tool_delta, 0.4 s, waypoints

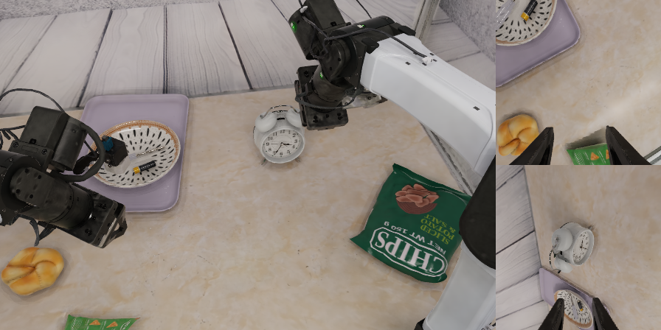R 110 489 549, -8 86 50, 15 50 -85, 29. L -226 550 360, 17 92 36, 90 0 -44, 50. Camera 718, 0 75 66, 100 0 0

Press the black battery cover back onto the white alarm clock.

R499501494500498500501 L500500500
